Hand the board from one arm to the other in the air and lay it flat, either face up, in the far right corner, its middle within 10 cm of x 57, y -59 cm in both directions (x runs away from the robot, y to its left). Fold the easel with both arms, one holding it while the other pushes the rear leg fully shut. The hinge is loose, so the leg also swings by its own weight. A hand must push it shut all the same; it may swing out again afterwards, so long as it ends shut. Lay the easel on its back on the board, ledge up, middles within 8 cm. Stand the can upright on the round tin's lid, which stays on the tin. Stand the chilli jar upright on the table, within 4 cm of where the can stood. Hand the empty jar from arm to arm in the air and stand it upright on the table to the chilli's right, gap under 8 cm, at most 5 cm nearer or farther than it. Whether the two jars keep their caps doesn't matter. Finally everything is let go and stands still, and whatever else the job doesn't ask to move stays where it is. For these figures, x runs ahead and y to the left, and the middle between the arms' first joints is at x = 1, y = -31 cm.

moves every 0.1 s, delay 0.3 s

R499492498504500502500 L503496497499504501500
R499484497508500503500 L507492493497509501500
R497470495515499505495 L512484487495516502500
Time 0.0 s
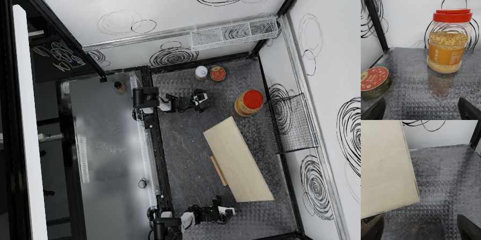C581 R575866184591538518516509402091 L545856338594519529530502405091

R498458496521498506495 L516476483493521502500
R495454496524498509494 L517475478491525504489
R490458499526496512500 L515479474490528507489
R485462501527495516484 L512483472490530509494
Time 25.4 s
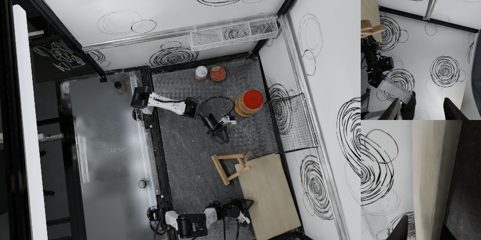C581 R604868189590539518462592491031 L555796266554497416516402513055

R487539487497506513500
R487537487497506512500
R488535487497506512500
R488534487497506511500
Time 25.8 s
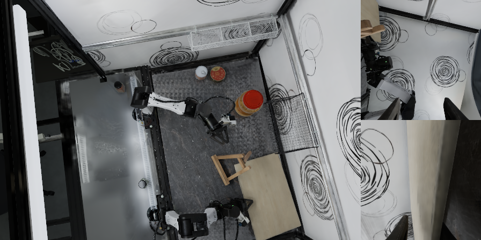C581 R603871189589542518459591491031 L555796266554497416516402513055

R488534487497506511500
R488534487497506511500
R489530488497506510500
R492519490498505507500
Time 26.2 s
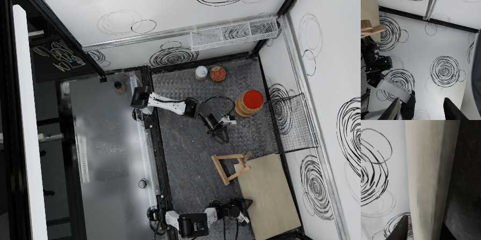C581 R603872189589543518458590491031 L555796266554497416516402513055

R497508494499503503500
R500501497
hold
hold
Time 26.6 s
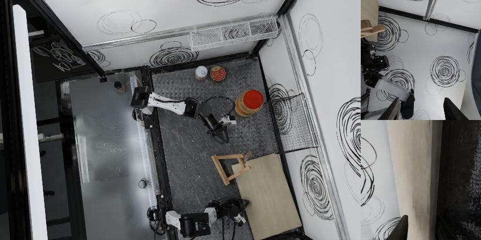C581 R600880186585551513450586490031 L555796266554497416516402513055

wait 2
R488499498
R476499496
R466495496498498499500
R462491497496496498500
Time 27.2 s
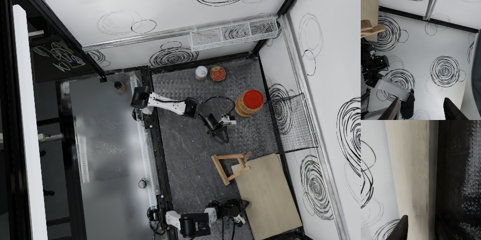C581 R599880185585552512449586491031 L555796266554497416516402513055

R470486506489492496500
R481481513484487493500
R489477518479484491505
R489477521477483491505
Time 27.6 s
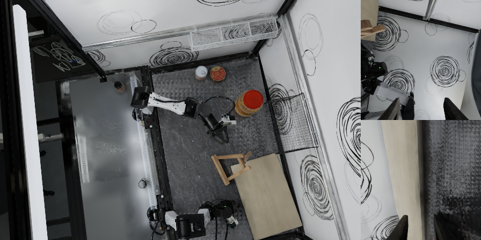C581 R587881183584552511449585488031 L555796266554497416516402513055

R487479521475482491505
R486482520474483492500
R486484519474483492513
R485487519474483493512
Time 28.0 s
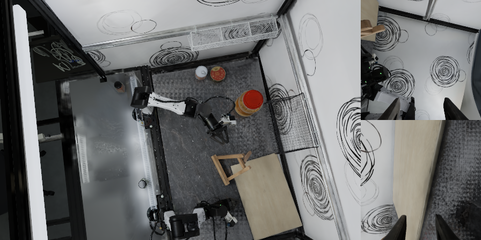C581 R584874189587547515460585466036 L555796266554497416516402513055

R484488518473483493507
R484489518473483494500
R484489518473483493500
R484490518473484493500
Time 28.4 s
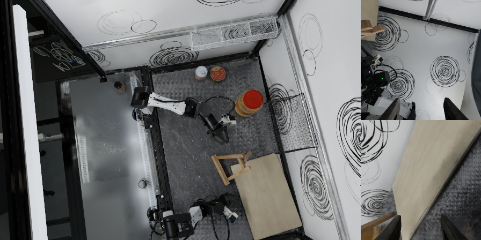C581 R581869194588543519474578443049 L555796266554497416516402513055

R483493518473484494500
R483493518473484494500
R484493517473484493500
R484494516473484493500
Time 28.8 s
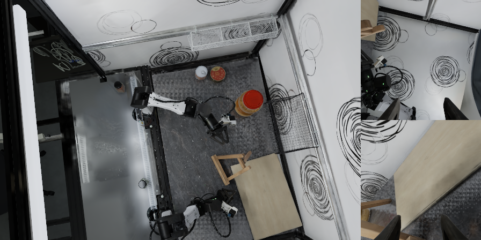C581 R577865200588540523491564424049 L555796266554497416516402513055

R484495516473484493500
R484495516473483493500
R484495516473483493500
R485495517473483493500
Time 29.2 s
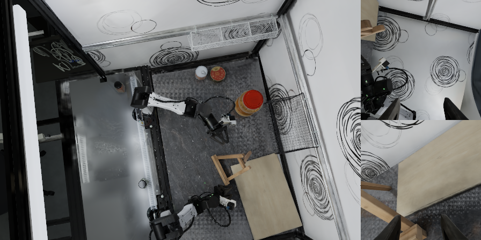C581 R574861206588539527508545411049 L555796266554497416516402513055

R486495518473483492500
R488495517475484492500
R492494513481488494500
R495492512484489494500
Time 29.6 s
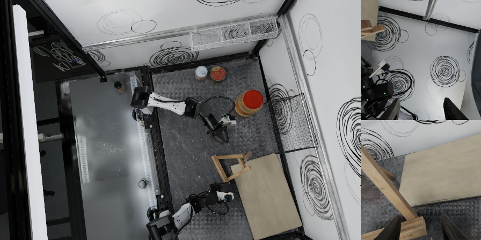C581 R570860211586539532525522406049 L555796266554497416516402513055

R496490512486490494500
R497489513486490494500
R497488513488491494500
R497488512488491494500
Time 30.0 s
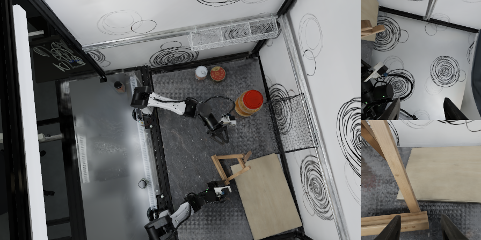C581 R568860213584541535536505407049 L555796266554497416516402513055

R497489512489491494500
R497489511490492495500
R498490509493494496500
R499490507496496497500
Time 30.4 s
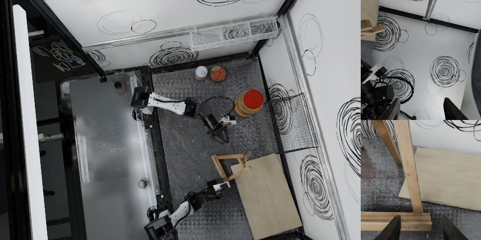C581 R567859216583542536543493410049 L555796266554497416516402513055

R499490505498497497500
R500490505499497498500
R500490505499498498500
R499490506499498498500
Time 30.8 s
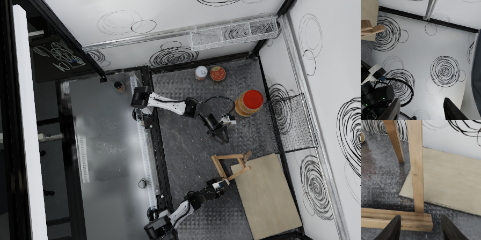C581 R567859217583542537546488412049 L555796266554497416516402513055

R499491505
R499495503
hold
hold
